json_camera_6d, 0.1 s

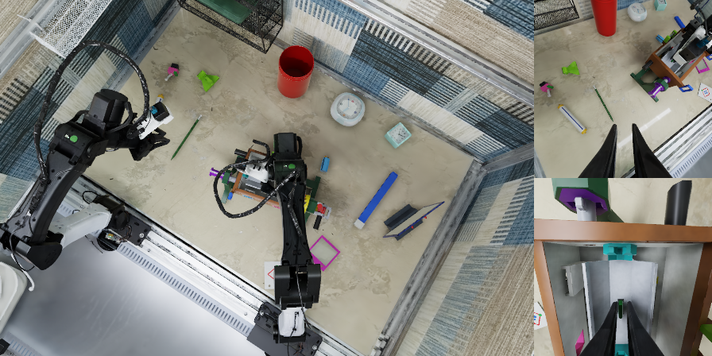R 7 5 1092, -25 8 97, 32 -93 16, 15. L -269 -103 981, 57 -5 82, 47 84 -28, 19. Camera 1189, 0 -18 -98
{"right": {"position": [0.007, 0.005, 1.092], "rotation": [-0.914, -0.347, -0.208, 0.319, -0.935, 0.156], "gripper": 0.015}, "left": {"position": [-0.269, -0.103, 0.981], "rotation": [0.673, -0.541, -0.504, 0.466, 0.840, -0.279], "gripper": 0.019}}

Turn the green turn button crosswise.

{"right": {"position": [0.007, 0.007, 1.094], "rotation": [-0.914, -0.350, -0.205, 0.321, -0.933, 0.163], "gripper": 0.014}, "left": {"position": [-0.269, -0.103, 0.981], "rotation": [0.673, -0.541, -0.505, 0.466, 0.840, -0.279], "gripper": 0.018}}
